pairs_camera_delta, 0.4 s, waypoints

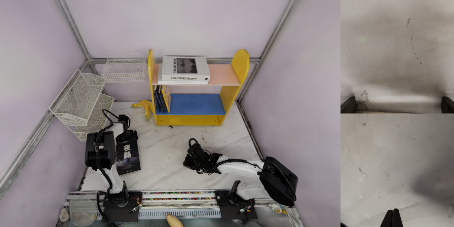R 90 300 848, -49 31 81, 82 48 31, 0. L -292 186 978, -6 47 88, 95 -24 20, 91. Camera 893, 0 -63 -78

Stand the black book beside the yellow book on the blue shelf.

R: position x=+0 y=+0 z=+0 rotation rx=+0.4 ry=+0.6 rz=+0.3 | L: position x=+8 y=+7 z=-39 rotation rx=-6.4 ry=+0.4 rz=-1.5 grip=+1
